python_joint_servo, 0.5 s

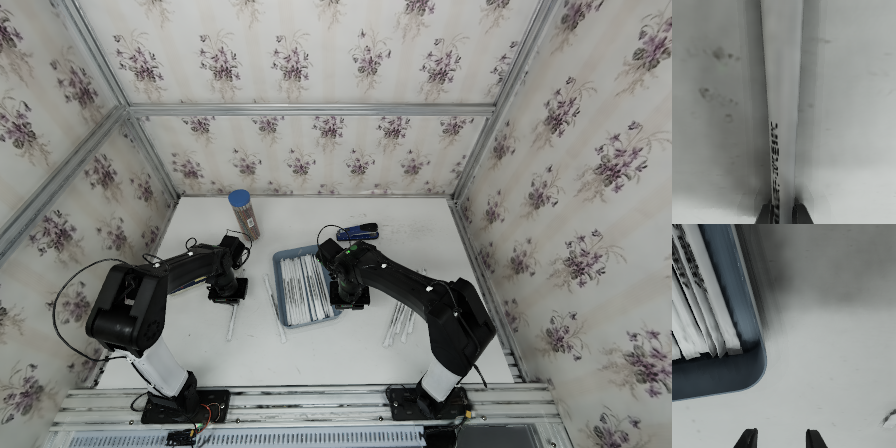R joints 41 98 74 -67 0 41, 221 -100 93, 1 1 -100, 1 -100 -1, 22. L joints -13 101 58 -49 1 -13, 276 240 13, -2 0 -100, 1 -100 0, 8. Camera -128 -52 861, 64 -2 -76, -2 -100 1
right.servo_j([0.710, 1.708, 1.285, -1.161, -0.002, 0.720])
right.gripper.move(0.022)
left.servo_j([-0.228, 1.759, 1.013, -0.849, 0.017, -0.234])
left.gripper.move(0.008)

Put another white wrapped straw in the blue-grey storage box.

right.servo_j([0.315, 1.288, 0.845, -1.170, 0.009, 0.706])
right.gripper.move(0.023)
left.servo_j([-0.257, 1.726, 1.129, -0.993, 0.018, -0.271])
left.gripper.move(0.006)
